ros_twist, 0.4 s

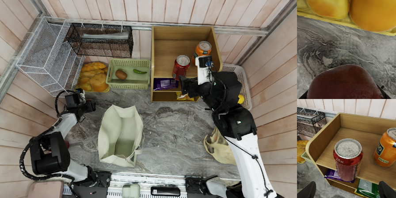R 413 -150 445, 86 33 -38, 36 -93 0, 87. L 417 409 57, 58 8 -81, 22 -97 6, 78. Camera 73 -2 930, 42 3 -91, 6 -100 0

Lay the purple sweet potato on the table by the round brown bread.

right_twist: {linear: {x: 0.000, y: 0.000, z: 0.000}, angular: {x: 0.00, y: 0.00, z: 0.00}}
right_gripper: {position: 0.088}
left_twist: {linear: {x: 0.007, y: 0.006, z: -0.027}, angular: {x: -0.05, y: 0.08, z: 0.08}}
left_gripper: {position: 0.074}
